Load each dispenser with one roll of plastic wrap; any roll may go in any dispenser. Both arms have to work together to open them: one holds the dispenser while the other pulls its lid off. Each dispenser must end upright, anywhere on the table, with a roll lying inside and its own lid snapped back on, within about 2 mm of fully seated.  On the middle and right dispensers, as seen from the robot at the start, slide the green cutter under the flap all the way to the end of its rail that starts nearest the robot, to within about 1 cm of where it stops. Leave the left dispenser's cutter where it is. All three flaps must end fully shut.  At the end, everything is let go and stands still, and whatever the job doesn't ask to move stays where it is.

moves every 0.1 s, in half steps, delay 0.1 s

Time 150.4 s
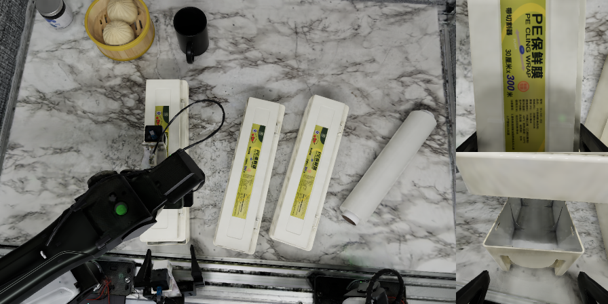C578 R469690232490535593599499511092 L466666269500594535600500502083

R515352491440520498500 L341496487492502507490
R534338494436522498500 L336522477487508509490
R599396513447526494500 L350528478484516507490
R648462528457530489500 L363526483486520503490
R681506542467536490493 L387522488488524501490
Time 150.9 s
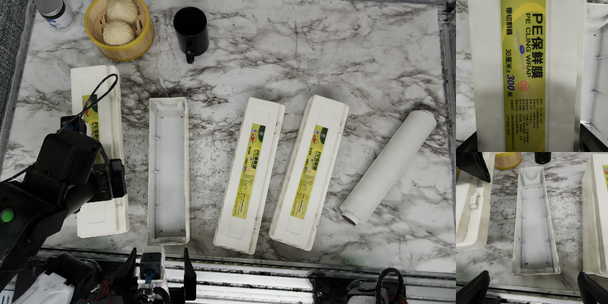C578 R472662235496560580600509498092 L433661271495593538599500513083

R680510548472538498493 L411522490490528499490
R668502549477540510492 L447520494492532495490
R658494549479538515500 L470518498493532492490
R652498550481536517500 L496516502497528490490
R648504550481532517500 L512514505497522490490
